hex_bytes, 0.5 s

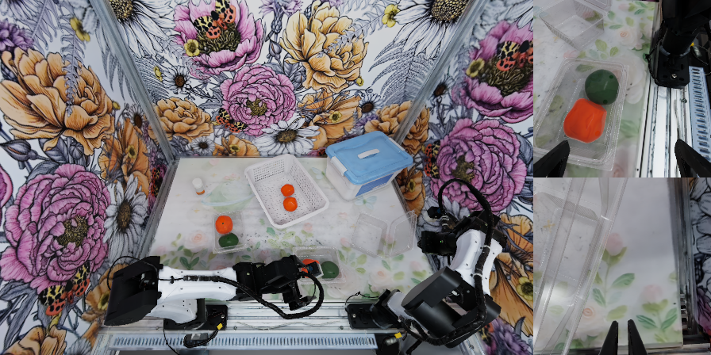R 531 737 313, -2 93 36, 99 7 -13, 9. L 129 761 201, 77 61 17, 21 1 -98, 93. Camera 891, 0 77 64, 100 0 0

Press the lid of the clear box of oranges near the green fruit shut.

7FD8008067FF7FB80BE8A800800800800800800000
